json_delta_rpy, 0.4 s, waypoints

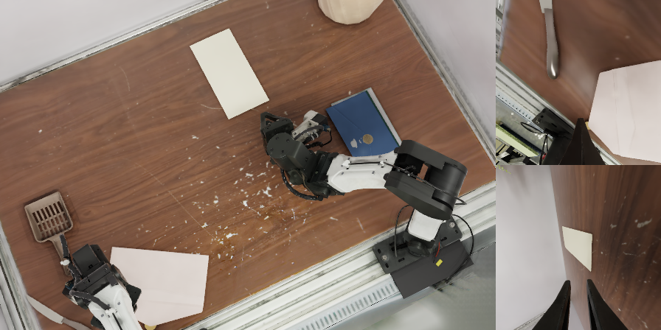R 388 -110 81, 87 -1 -49, -49 2 -87, 24. L 127 360 48, -17 15 -97, 66 -72 -23, 0. Camera -50 149 1398, 26 -13 -96, -43 -90 0

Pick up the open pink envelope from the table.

{"right": {"rotation": {"roll": 0.0, "pitch": 0.0, "yaw": -0.1}}, "left": {"position": {"x": -16.0, "y": -7.0, "z": -23.4}, "rotation": {"roll": -2.1, "pitch": 3.5, "yaw": -2.2}}}
